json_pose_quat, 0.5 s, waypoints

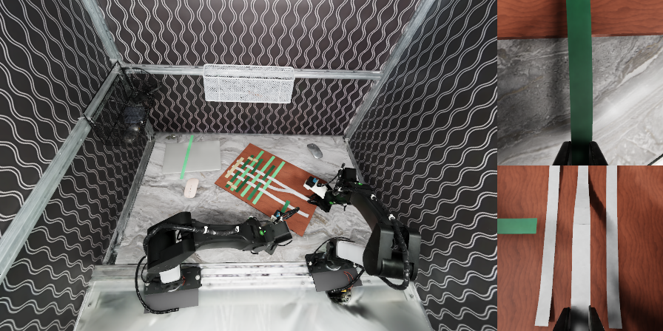R 237 -274 83, 37 45 -81, 78 -62 1, 14. L 103 -57 55, 30 -28 -91, -66 -75 1, 14. Camera -142 83 885, 59 -11 -80, -12 -99 4
{"right": {"position": [0.237, -0.274, 0.083], "rotation": [0.130, -0.856, -0.415, -0.277], "gripper": 0.014}, "left": {"position": [0.103, -0.057, 0.055], "rotation": [0.081, 0.915, -0.344, 0.196], "gripper": 0.014}}

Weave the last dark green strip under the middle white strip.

{"right": {"position": [0.238, -0.275, 0.092], "rotation": [0.130, -0.865, -0.402, -0.269], "gripper": 0.009}, "left": {"position": [0.107, -0.057, 0.064], "rotation": [0.073, 0.917, -0.332, 0.210], "gripper": 0.000}}
